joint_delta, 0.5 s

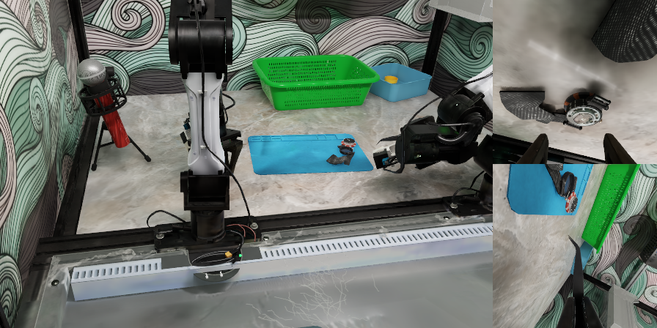R joints 88 68 22 -42 69 -20, 163 -170 95, 94 -1 -35, 34 30 89, 8. L joints -8 82 44 -64 8 -39, 161 259 41, -21 -10 -97, 52 -86 -2, 52. Camera -662 364 557, 84 -17 -51, -18 -98 2

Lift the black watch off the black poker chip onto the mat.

R500500500500500500492 L499525480564497482501
